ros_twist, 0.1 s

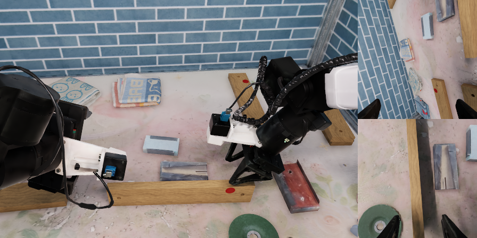R 251 -128 101, 2 54 -84, 100 -3 0, 54. L 233 147 196, 77 -25 -58, -55 20 -81, 93. Camera -124 1 561, 75 -4 -66, -3 -100 3

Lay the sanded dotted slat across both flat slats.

right_twist: {linear: {x: 0.002, y: 0.002, z: -0.025}, angular: {x: -0.02, y: -0.02, z: 0.03}}
right_gripper: {position: 0.054}
left_twist: {linear: {x: -0.002, y: -0.001, z: 0.005}, angular: {x: 0.04, y: -0.05, z: 0.03}}
left_gripper: {position: 0.093}
